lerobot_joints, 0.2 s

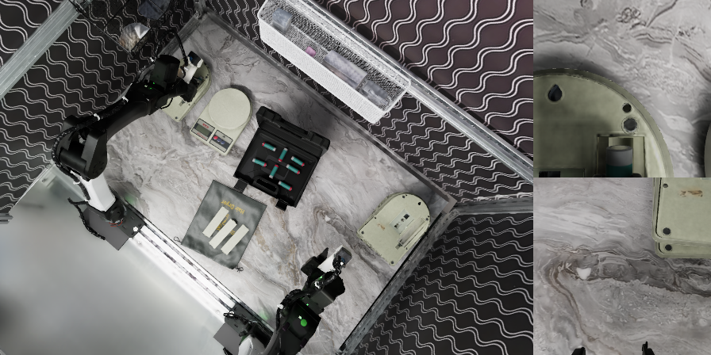R joints -3 68 46 -23 -2 -2, 344 -315 152, 71 0 -71, 1 -100 0, 30. L joints 10 117 77 -10 7 8, 515 381 60, 64 1 -77, 1 -100 0, 14. Camera 309 -103 1096, 10 8 -99, 64 -77 0
{"right_j1.pos": -3.0, "right_j2.pos": 68.0, "right_j3.pos": 45.9, "right_j4.pos": -22.8, "right_j5.pos": -1.9, "right_j6.pos": -2.1, "right_grip.pos": 32, "left_j1.pos": 10.1, "left_j2.pos": 117.1, "left_j3.pos": 77.4, "left_j4.pos": -10.4, "left_j5.pos": 6.9, "left_j6.pos": 7.5, "left_grip.pos": 15}

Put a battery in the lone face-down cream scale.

{"right_j1.pos": -3.0, "right_j2.pos": 68.0, "right_j3.pos": 45.9, "right_j4.pos": -22.8, "right_j5.pos": -1.9, "right_j6.pos": -2.1, "right_grip.pos": 31, "left_j1.pos": 9.9, "left_j2.pos": 118.6, "left_j3.pos": 76.4, "left_j4.pos": -7.8, "left_j5.pos": 6.9, "left_j6.pos": 7.5, "left_grip.pos": 7}
